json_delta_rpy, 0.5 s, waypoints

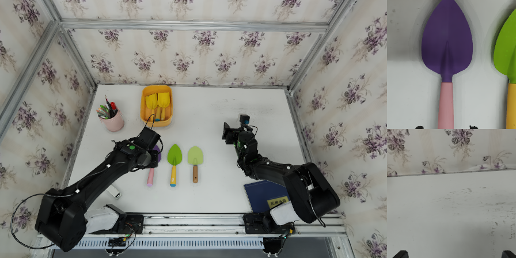R 396 -176 146, 95 10 -28, 7 -99 -12, 72. L 237 193 110, 29 -2 -96, 2 -100 3, 33. Camera -94 24 940, 51 -2 -86, 0 -100 2

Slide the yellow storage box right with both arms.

{"right": {"position": {"x": 23.3, "y": 132.9, "z": -20.2}, "rotation": {"roll": 3.9, "pitch": 15.2, "yaw": 1.4}, "grip": 0.62}, "left": {"position": {"x": 104.8, "y": 48.1, "z": 22.7}, "rotation": {"roll": -3.2, "pitch": -17.5, "yaw": 3.1}, "grip": 0.38}}
